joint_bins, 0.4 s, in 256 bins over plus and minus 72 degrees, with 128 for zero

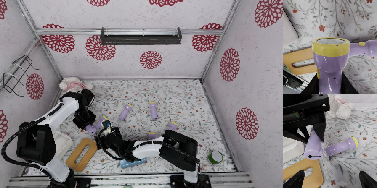R joints 70 108 57 25 24 26, 232 150 111, 66 63 -40, 60 -77 -22, 90. L joints -12 97 75 -72 0 -58, 278 245 107, -5 3 -100, 70 -71 -5, 36. Camera -139 -42 887, 64 -2 -77, -3 -100 1

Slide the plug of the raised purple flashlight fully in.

129 127 128 128 128 128 244 152 97 99 137 116 205 49
